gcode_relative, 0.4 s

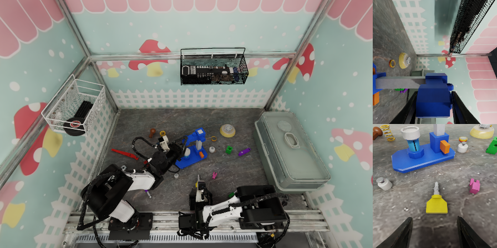R 129 -22 37, 87 2 -50, 1 -100 -1, 61. L 326 48 196, 79 -62 4, -3 2 100, 43. Camera -115 47 883, 63 -1 -78, -1 -100 0

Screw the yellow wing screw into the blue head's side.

T1 G91 G1 X13.8 Y-0.9 Z-8.0 A0.0 B0.1 C0.2 S61.3
T2 G91 G1 X0.0 Y0.0 Z0.0 A0.0 B0.0 C0.0 S26.8
